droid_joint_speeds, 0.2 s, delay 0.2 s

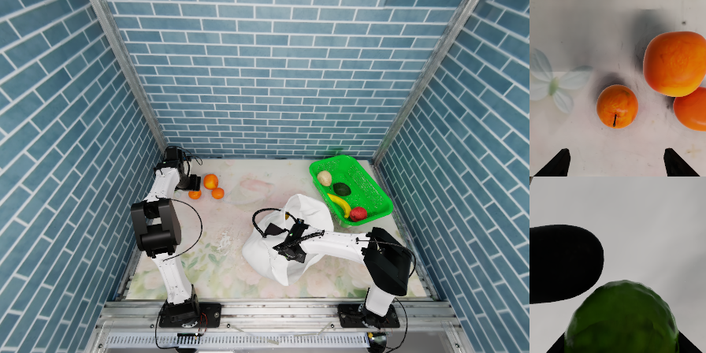R joints 59 104 67 -50 19 79, 217 -53 40, 31 -12 -94, -35 -94 1, 68. L joints 11 116 97 -48 4 10, 473 388 108, 40 1 -92, 1 -100 -1, 77. Camera -111 74 889, 64 -2 -77, 0 -100 2

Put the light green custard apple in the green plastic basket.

[-0.08, -0.25, 0.44, -0.78, 0.02, 0.10, 0.72, 0.02, -0.09, 0.10, -0.19, 0.02, 0.02, 0.00]
